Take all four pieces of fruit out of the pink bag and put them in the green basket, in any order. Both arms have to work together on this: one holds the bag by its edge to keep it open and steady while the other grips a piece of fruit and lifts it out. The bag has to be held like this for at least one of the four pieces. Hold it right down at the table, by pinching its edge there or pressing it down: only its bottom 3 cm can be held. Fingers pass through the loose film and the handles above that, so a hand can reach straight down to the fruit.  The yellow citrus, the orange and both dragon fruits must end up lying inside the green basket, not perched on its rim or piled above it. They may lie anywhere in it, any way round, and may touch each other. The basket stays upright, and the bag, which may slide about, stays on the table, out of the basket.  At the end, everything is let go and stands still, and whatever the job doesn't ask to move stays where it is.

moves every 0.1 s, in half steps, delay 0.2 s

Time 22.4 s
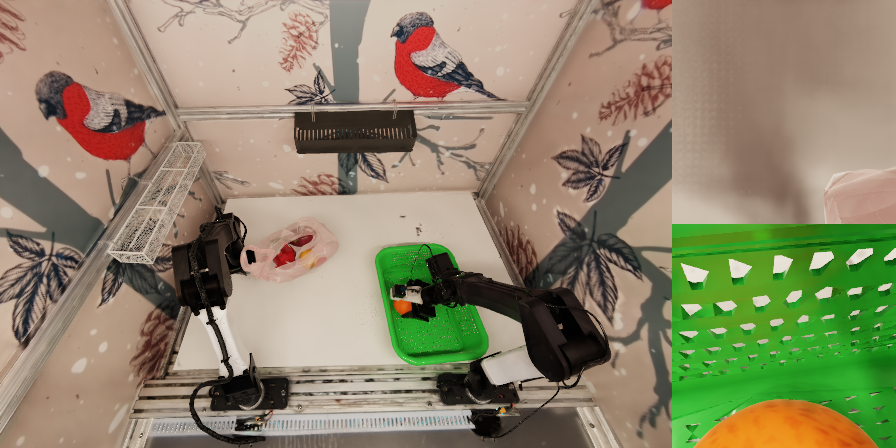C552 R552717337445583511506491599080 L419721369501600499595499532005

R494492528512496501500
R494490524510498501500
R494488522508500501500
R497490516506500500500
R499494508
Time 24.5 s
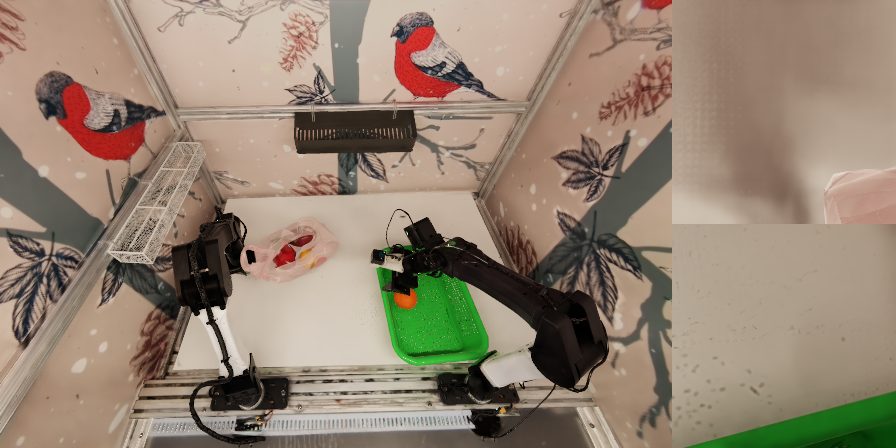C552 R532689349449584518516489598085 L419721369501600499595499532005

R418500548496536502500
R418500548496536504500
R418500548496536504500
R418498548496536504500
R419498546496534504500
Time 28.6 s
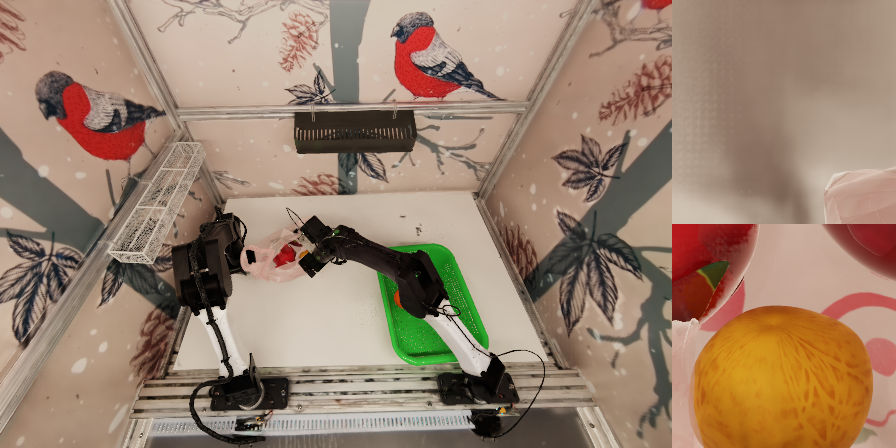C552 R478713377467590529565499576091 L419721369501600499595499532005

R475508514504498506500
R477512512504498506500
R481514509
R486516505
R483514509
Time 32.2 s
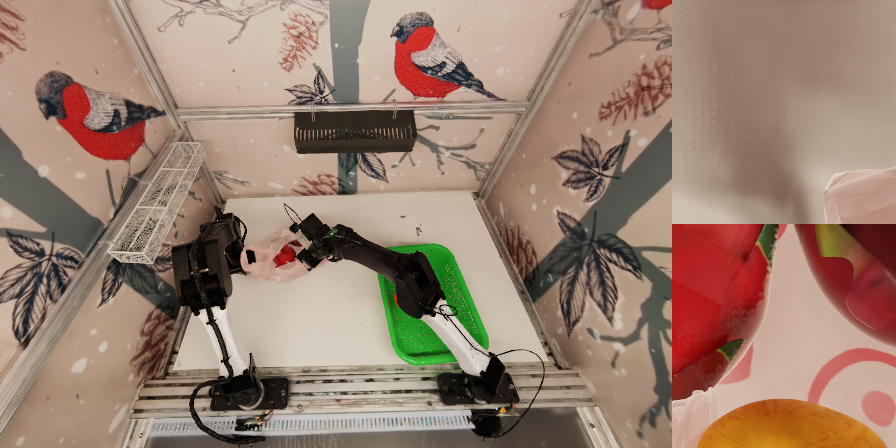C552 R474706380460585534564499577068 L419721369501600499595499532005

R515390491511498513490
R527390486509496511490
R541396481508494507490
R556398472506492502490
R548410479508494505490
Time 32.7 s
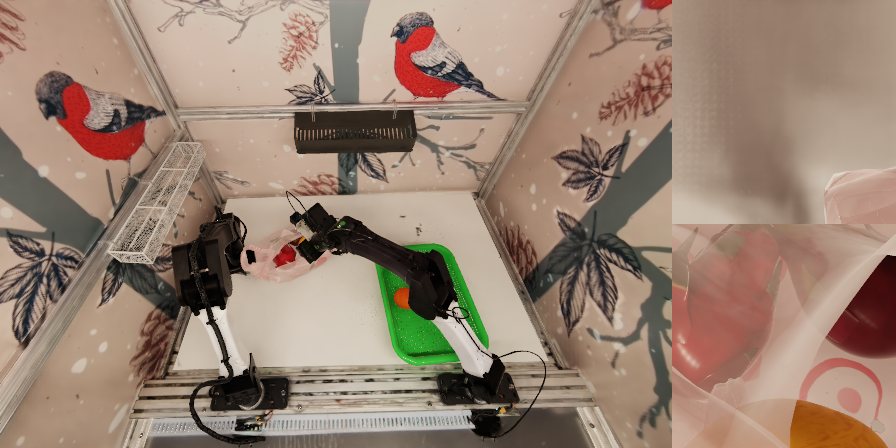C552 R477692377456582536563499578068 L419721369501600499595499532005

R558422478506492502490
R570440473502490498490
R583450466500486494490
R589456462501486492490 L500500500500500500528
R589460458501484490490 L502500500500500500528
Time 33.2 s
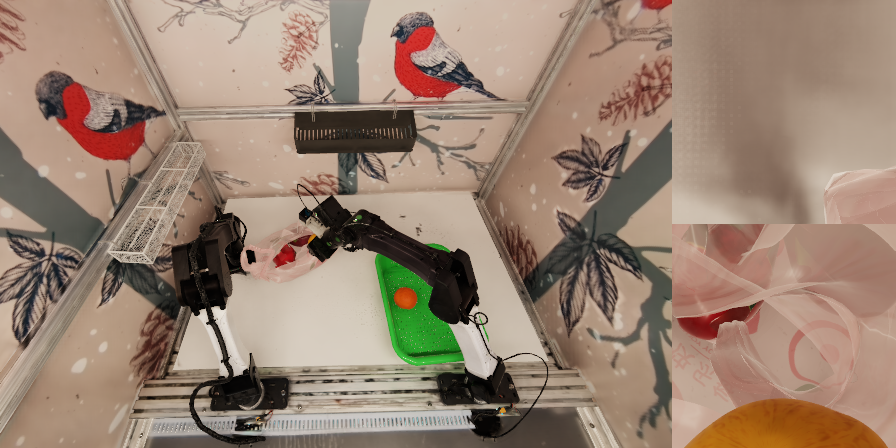C552 R488683372457584533559498581067 L419721369501600499595499532005

R587466456499482490490 L504500500500500498521
R587474456497482488490 L510500501500500494515
R591480454497482486490 L510500501500500494515
R593484454495482486490 L510500503500500494508
R594484450495480486490 L510484503502500494500
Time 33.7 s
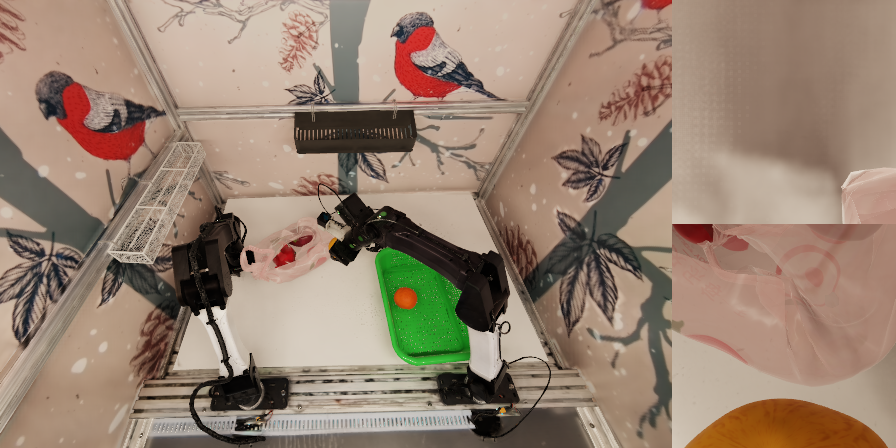C552 R505680366462589527551495586067 L417721369498600498595502532046

R594484450495480486490 L508468503
R592486448495480486490 L506452504
R590488448493482485490 L503424510
R588492448493482485490 L505398516508498501500
R588494448493482485490 L507382515510498501500
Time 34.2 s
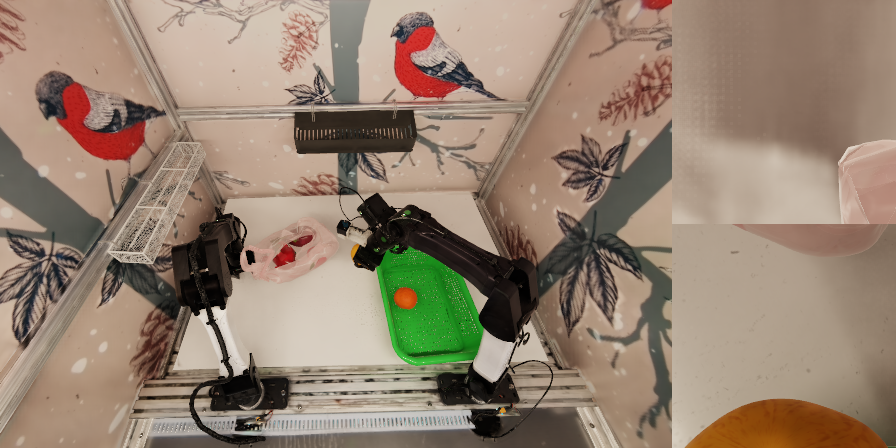C552 R521679359469593521542494591067 L418719367500600495595501532046

R569496455495484488490 L507402509508498501500
R571494455493484487490 L526412504506496500511
R575496453493484487490 L544420505508492501511
R588500448491484485490 L557414510512490501506
R571498453493486487490 L545424513514490503500
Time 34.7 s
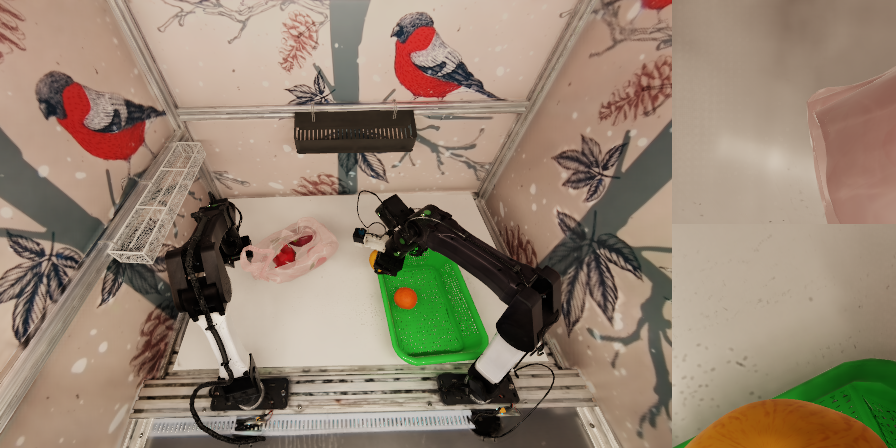C552 R534679354476596515534494594067 L420703370499600498595501533057

R572498451493484487490 L551432518518484503514
R578500449491484485490 L561446520520480503514
R594504442489484481490 L573450523522478506508
R600500441491482479490 L582452526524478508514
R601502439491480479490 L580456528526476508514
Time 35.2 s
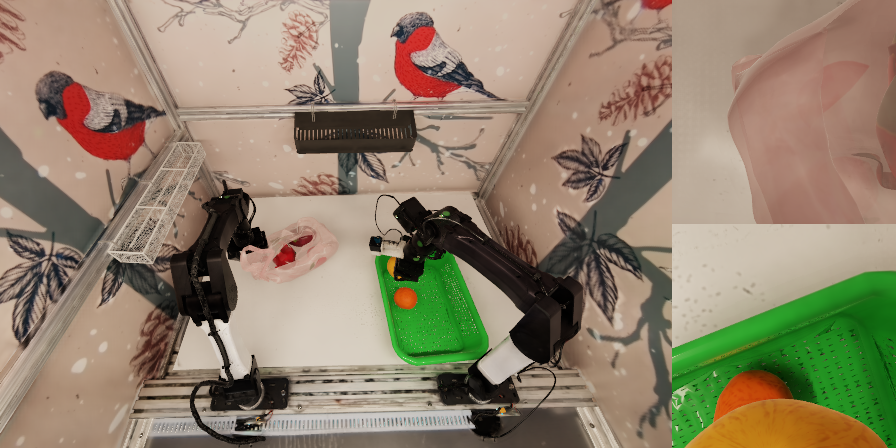C552 R548679348482598510526495596067 L434694371498600505593500537070

R601504439489480479490 L574458531528472508508
R601516439490480477490 L562460532528474508510
R599526439488480477490 L552462532528474508510
R595532438488480477490 L544460533528476508506
R580550447489484481490 L524460532524480506500
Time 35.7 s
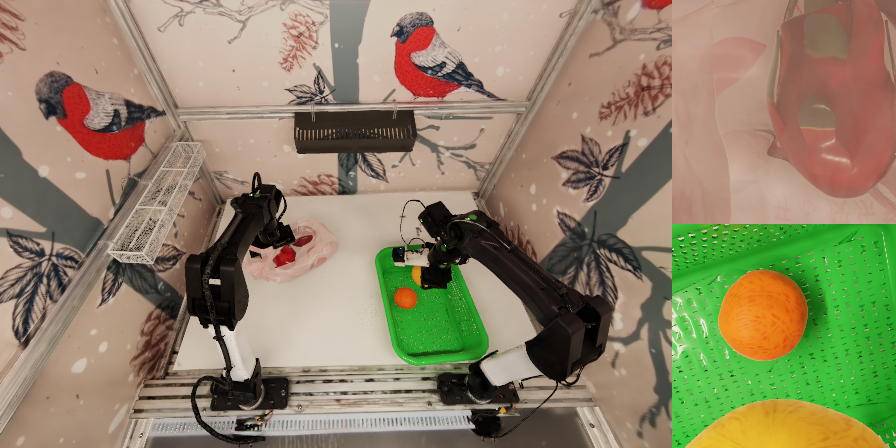C552 R565680341491599506517496598067 L451691373494599512589500545093

R565566454491486485490 L508462531522486504500
R551576461493486487490 L496466528518490501500
R534582478499490492490 L492470524516492503500
R519586489502492494490 L494472522514494501500
R512586497504496496490 L494470522516496501500
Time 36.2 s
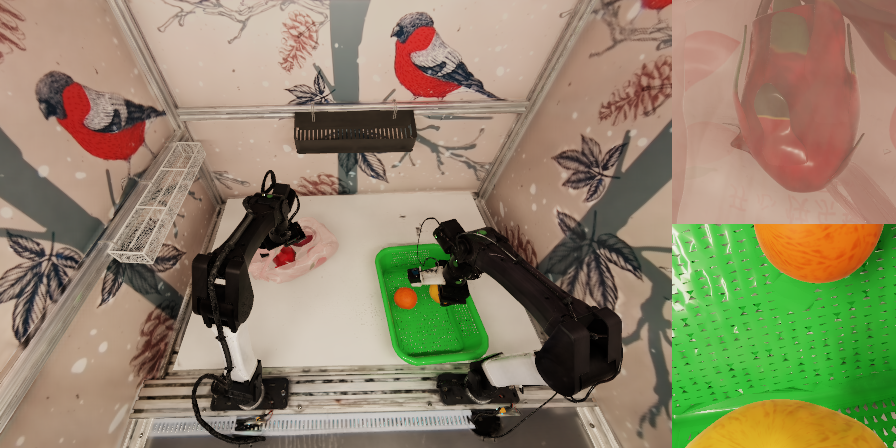C552 R576693334500600498510502599067 L455689374491598515586500551093

R508558501504498498490 L497474520514498501500
R508554503 L497480514510498501500
R508552499 L497488510
R509558491 L498496504
R509552489
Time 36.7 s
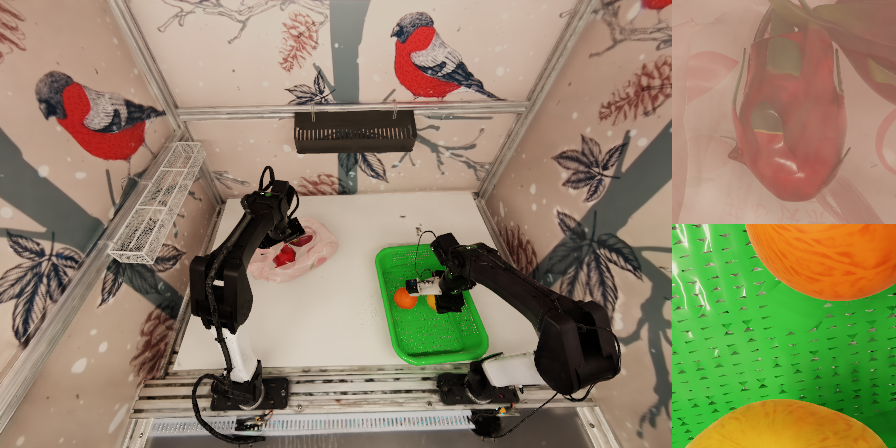C552 R577705335499600501509499600067 L455686377490597521585497552093

R509536491
R509528489
R511524485
R511528481496500496490
R512530479494500496490
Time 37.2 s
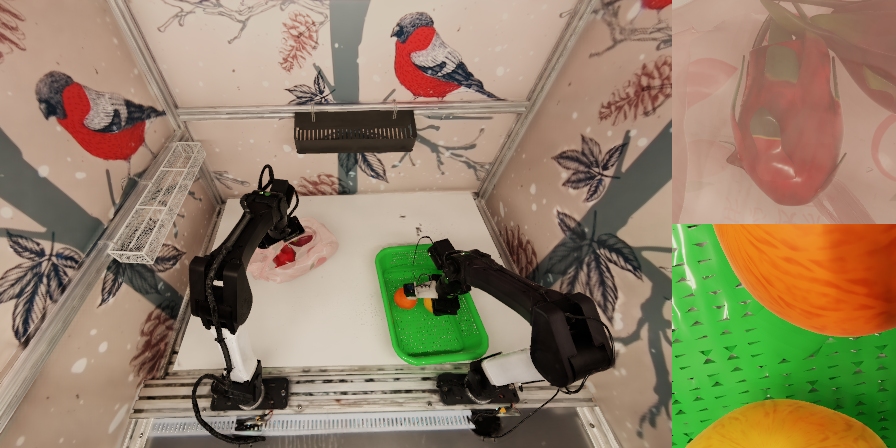C552 R576711336499600503508497600067 L454685378490597522585497552093

R512532479494500496490
R511530481494500496490
R511528481494500496490
R511522481494500496490 L500504498
R512516479494500496490
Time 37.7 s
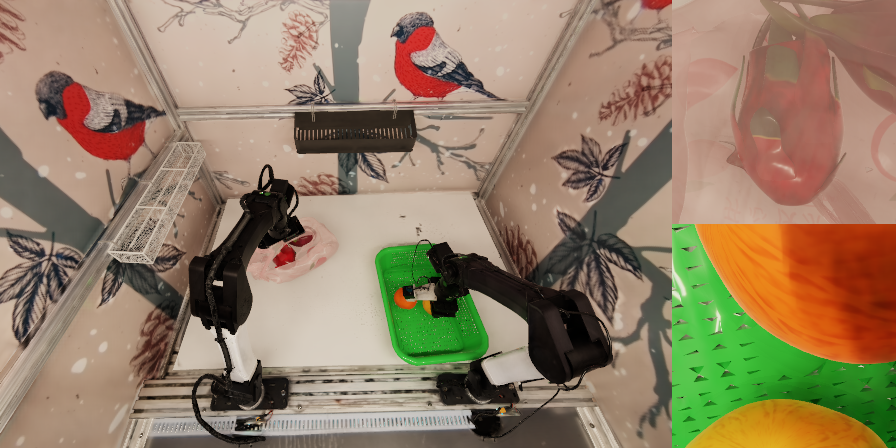C552 R576715336499600503508497600067 L454685378490597522585497552093

R514514477492500495514
R514512477492500495514
R514512475492500495513
R514512475492500495500 L500504498
R512510479492500495500
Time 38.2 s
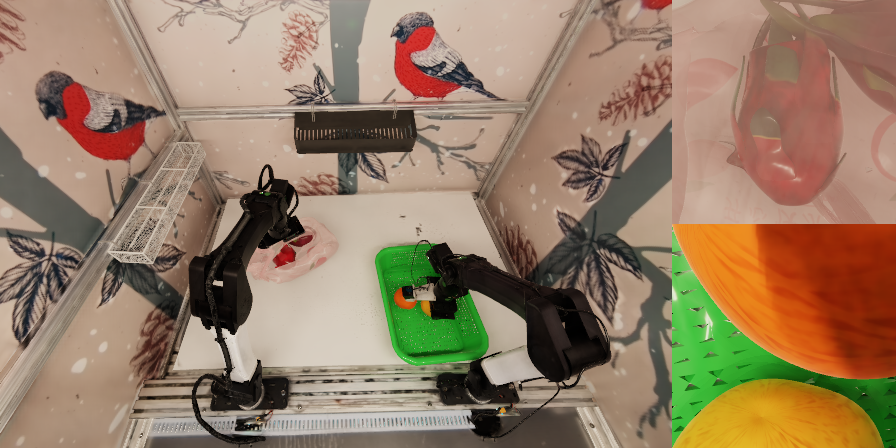C552 R576715336499600503508497600080 L454685378490597522585497552093

R507504486
R505500490
R503500492
R503500492
R502500494
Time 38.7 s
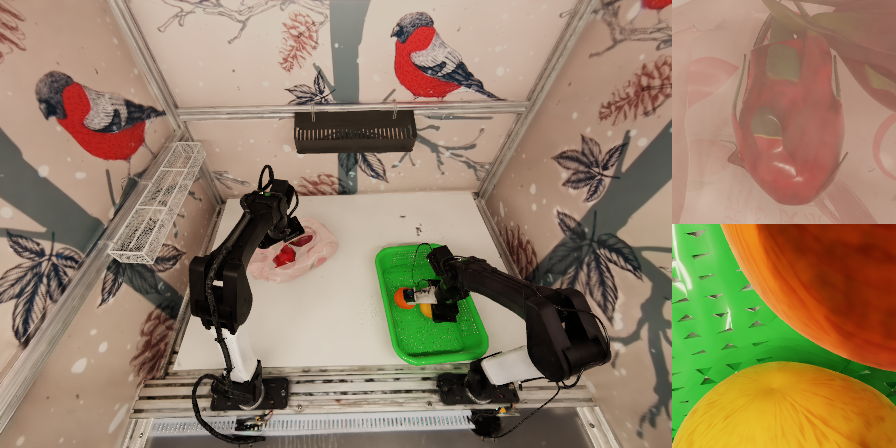C552 R578717334501600501508499600080 L454686377490597522585497552093

hold
hold
hold
hold
hold
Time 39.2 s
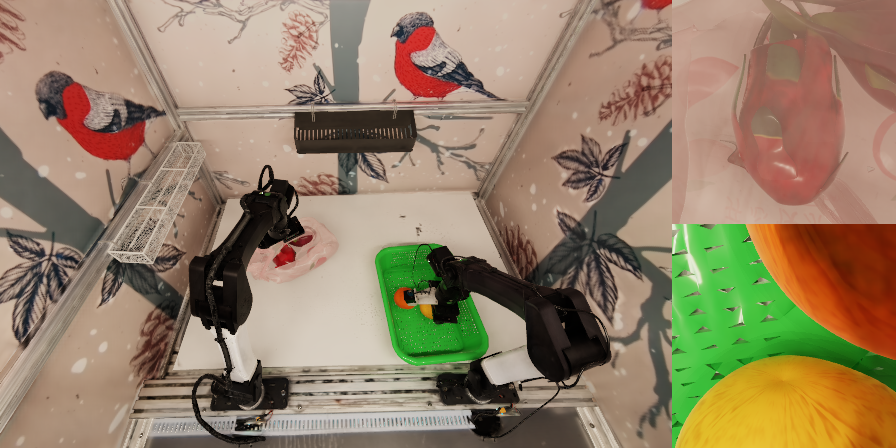C552 R578717333501600500508500600080 L454686377490597522585497552093

R498484502 L504530502498498502500
R498468502 L508560507498496504500
R498452504 L511584509495494508500
R497426510 L509592517497494508500
R497408512506500502500 L508596525497494508500
R498398506 L502598524500494506500
R500420500 L500576524500496506500
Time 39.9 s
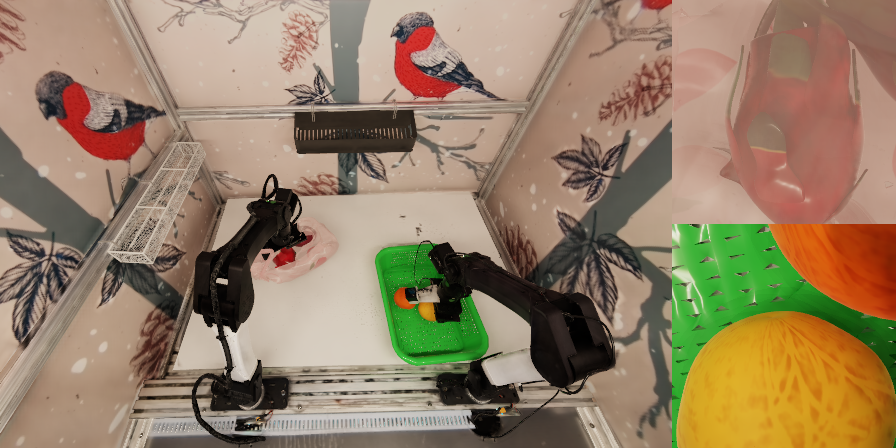C552 R578709333501600500508500600080 L455698377487597518584501554093

R508422495502506506500 L499562520502496504500
R517420491503512510500 L496552522
R520406497509518517500 L495556518
R510420501509512517500 L495552512
R514430499510516523500 L493556510498498506500
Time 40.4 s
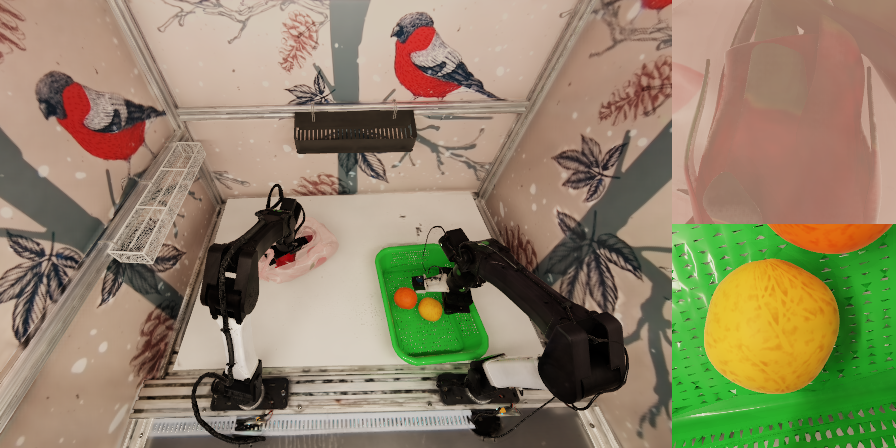C552 R581693334499600503515497599080 L455708380487597520583500555093

R520436497512522531500 L491556509
R528434502519530537500 L491546509
R526432508525530540500 L492536505
R519438511525528540506 L492524503
R517444515525528542506 L494520502
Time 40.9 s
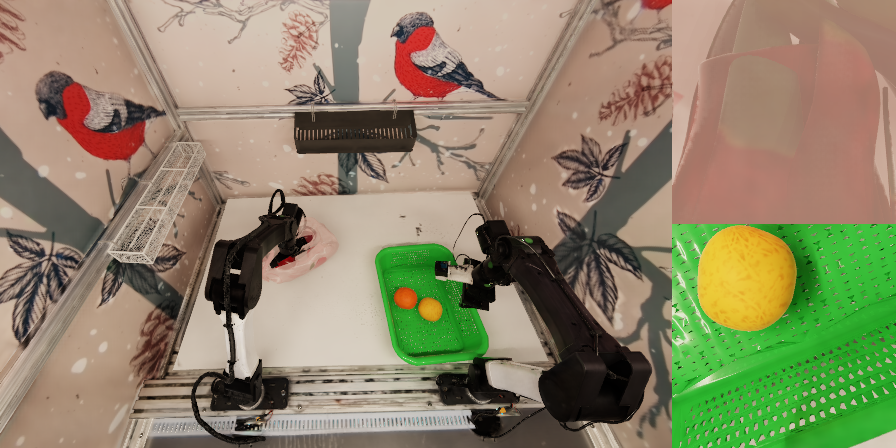C552 R590682332486598512535493593080 L455714382486597520583500556093

R517444517529526542500 L494520500496500504496
R519444519531526540500 L494520498
R519440519533526540500 L496512498496500502460
R519440521533526540500 L498504500498500502460
R518438523535526541500 L500500500500500500460
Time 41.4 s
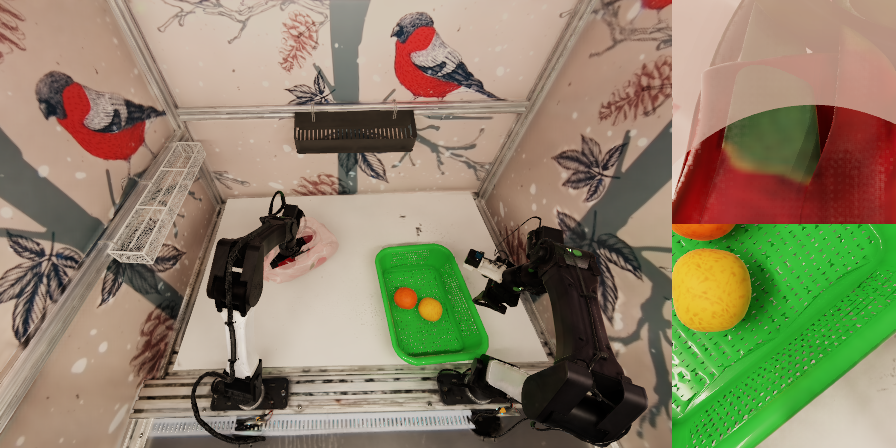C552 R598676332470591529559494580086 L454717382485597519583502556078

R520436523535526539500 L500500500500500500460
R522434524535528539505 L500500500500500500460
R524434524535528539505
R524438524534526536505
R520442523532522534500
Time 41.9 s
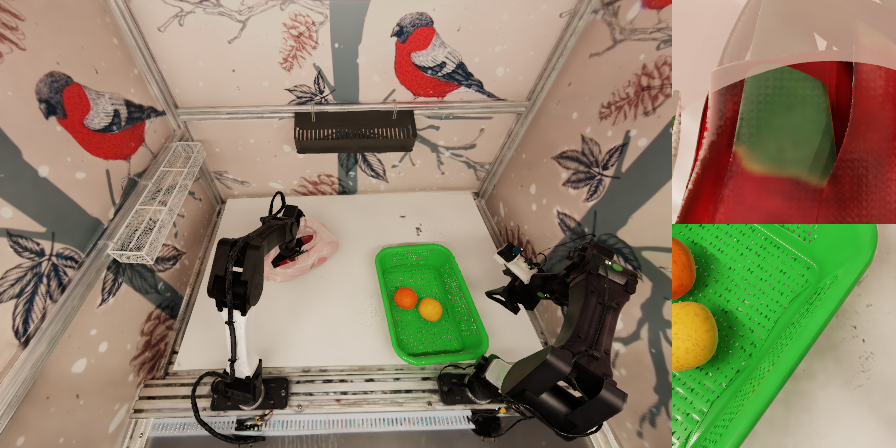C552 R607669332462578550578498562090 L454717382485597519583502556077

R516444523528518528500
R509452521525510520500
R507456519521508517500
R507460517519508515500
R511460517519510515500
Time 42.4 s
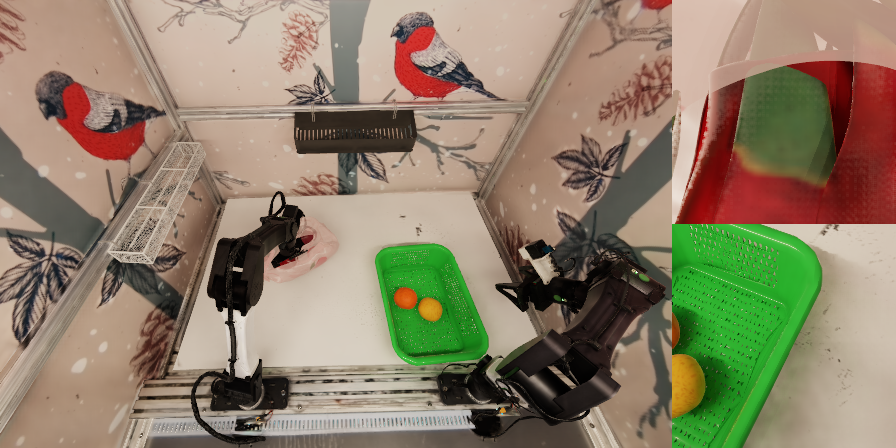C552 R611664333459567562586505551092 L454717382485597519583502556077

R511462517519510513500
R513460517519510513500
R513460517519510515500
R509464517517508513500
R503468514513506509500
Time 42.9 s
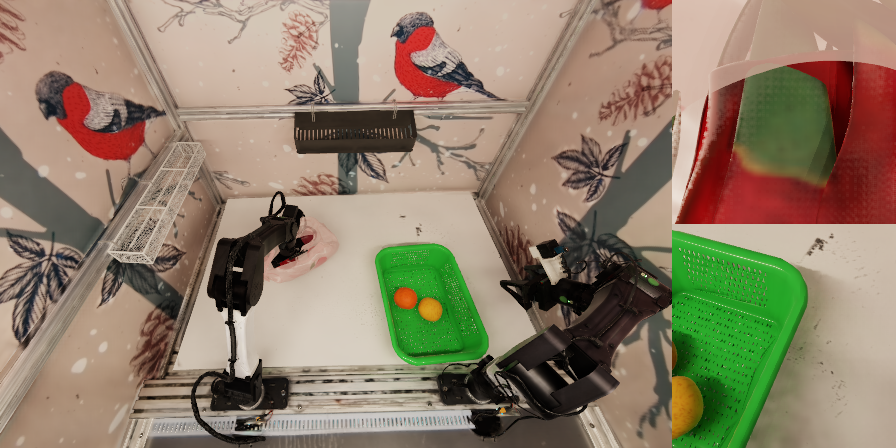C552 R614662334460561568589508546092 L454717382485597519583502556077

R501472514512502507500
R501474514512502507500
R501474512512502505500
R501474512512502505500
R501478510510502505500
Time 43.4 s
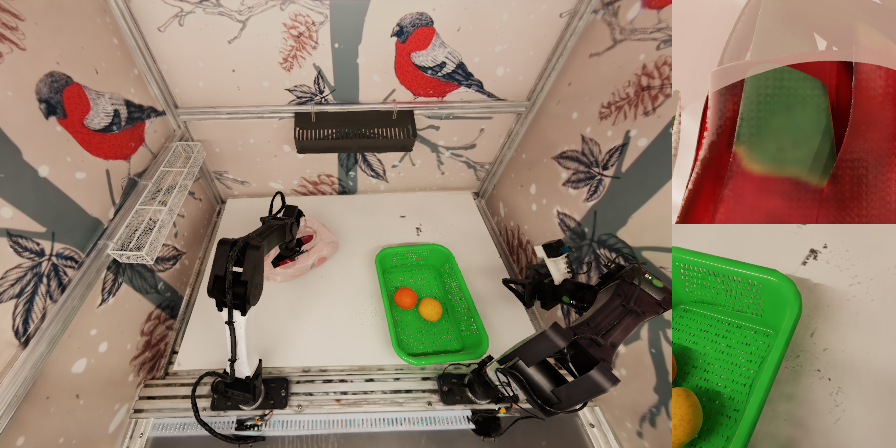C552 R614661334459559570589509545092 L454717382485597519583502556077

R499484508506502504500
R500492504
hold
hold
hold
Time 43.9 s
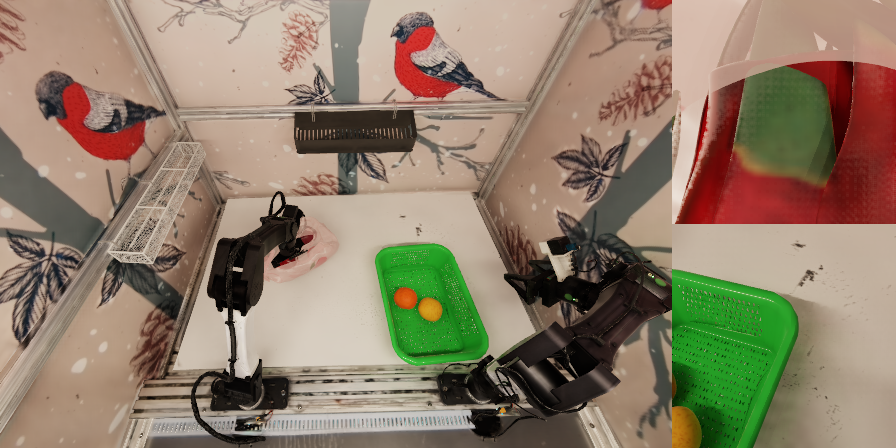C552 R614658336459555573589509544092 L454717382485597519583502556077

hold
L502478498
L502456498
L504408496
L506362496
L515328493504504498490
L511358487506504498490
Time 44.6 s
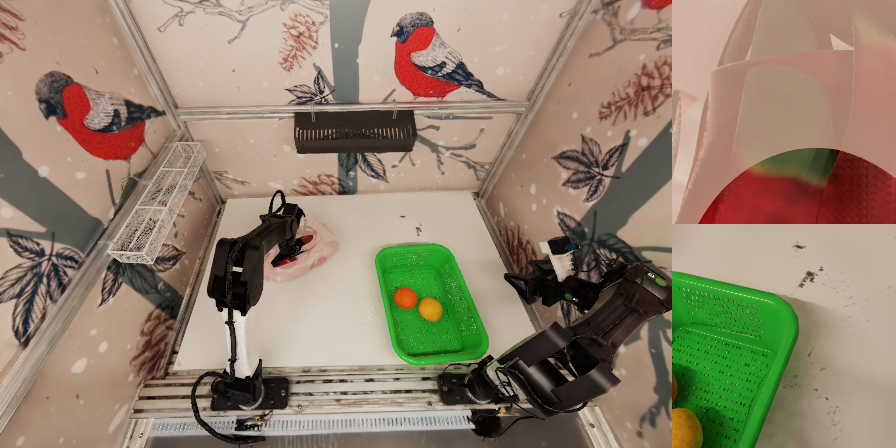C552 R614658336459555573589509544092 L454711382484597516583504556077

L514358473502506500490
L537376453498518500490
L564372444498528498490
L579392435500536496490
L581412433502540494490
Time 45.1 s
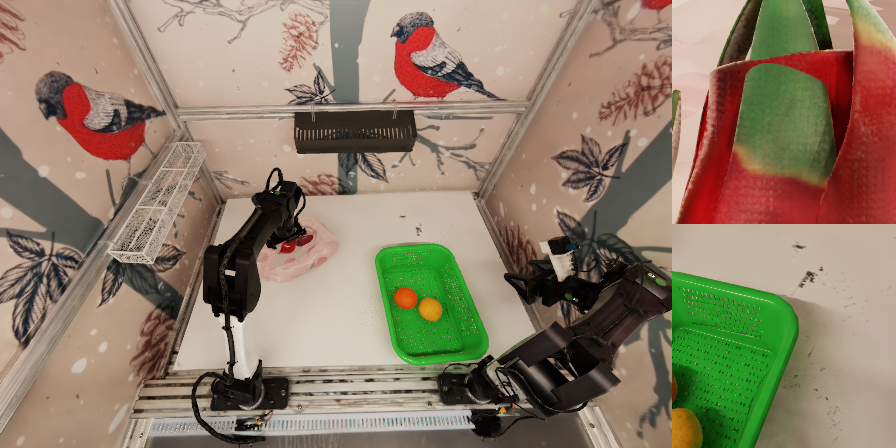C552 R614658336459555573589509544092 L458689381485597519585503552077

L577438435503542492490
L578456439503544490490
L581472437501546488490
L584480440501548488490
L586478446505550486490
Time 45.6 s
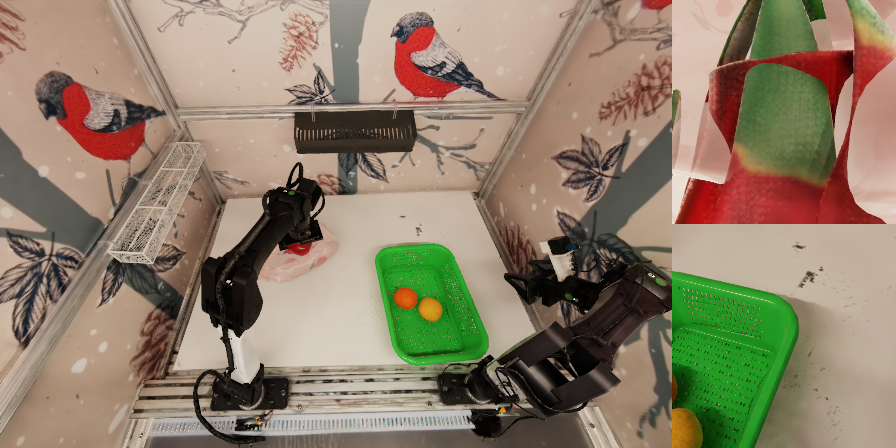C552 R614658336459555573589509544092 L473680370492597521596502528077

L590476450507550484490
L590474452509552483490
L591472454509552483490
L592474452507552482490
L592474452507552482490
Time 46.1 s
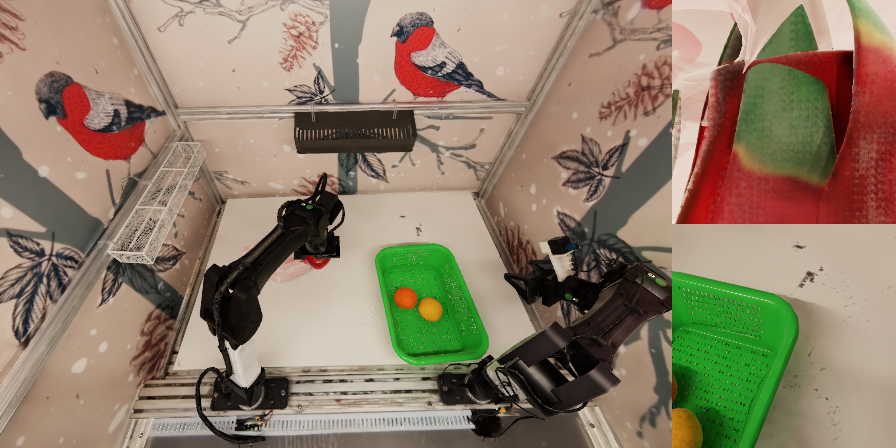C552 R614658336459555573589509544092 L489682360501598521600499498077

L590474450507554482490
L590474450507554482490
L590472450507556480490
L592472448505556480490
L592472448505556480490
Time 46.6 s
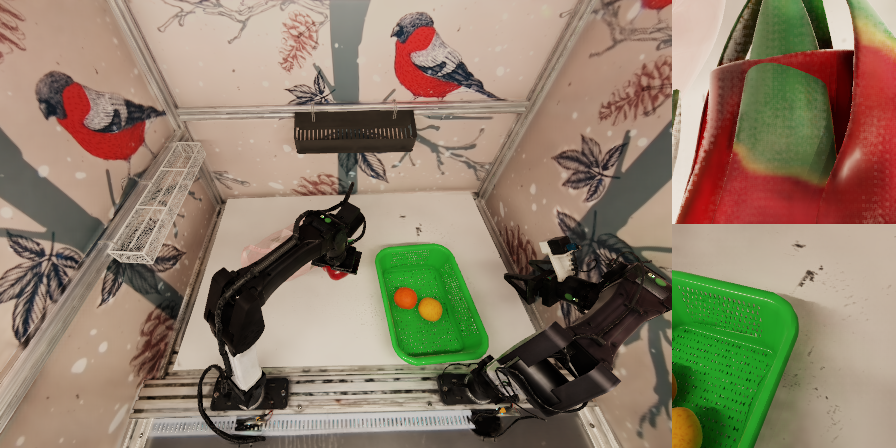C552 R614658336459555573589509544092 L504682351512598519594495467077

L592474448505556480490
L596476451503556480490
L598478451503556480490
L602478453503554480490
L604478453503554480490
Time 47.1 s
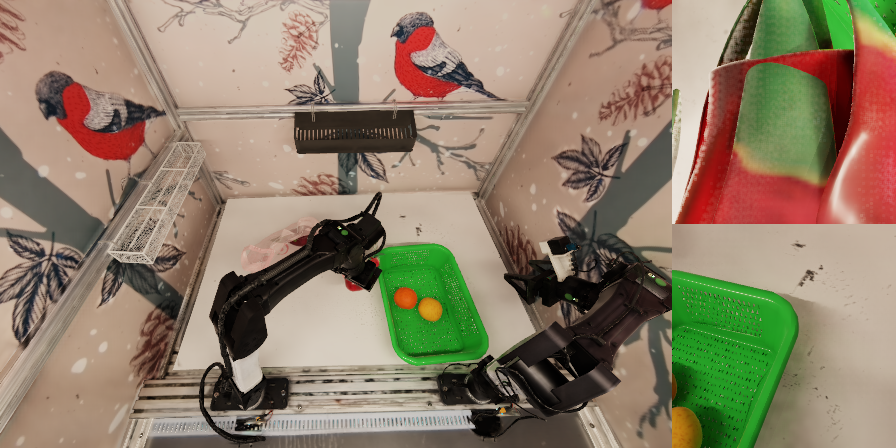C552 R614658336459555573589509544092 L518682342521597514579492439077

L604474453503554480490
L604474453504554478490
L602474451501554480490
L600476447501554480490
L600476445501552480490
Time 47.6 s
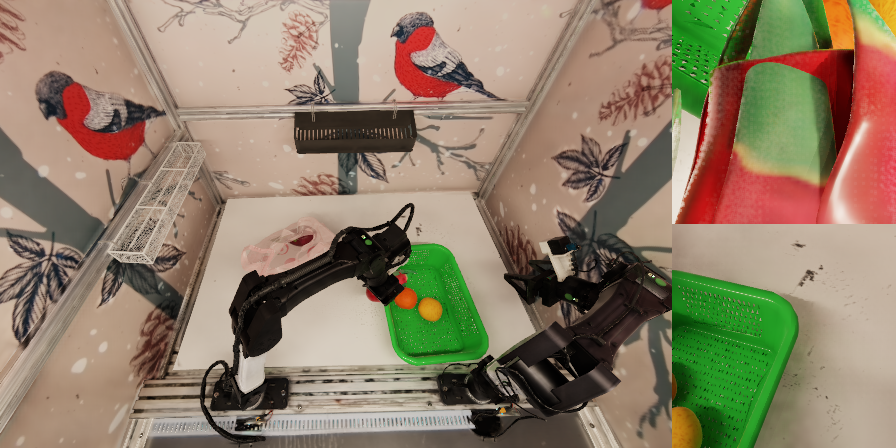C552 R614658336459555573589509544092 L534683333528596506556489418077

L596476441499552482490
L594484440497550484490
L592494440497550486490
L582502440495546488490
L566522446495540490490
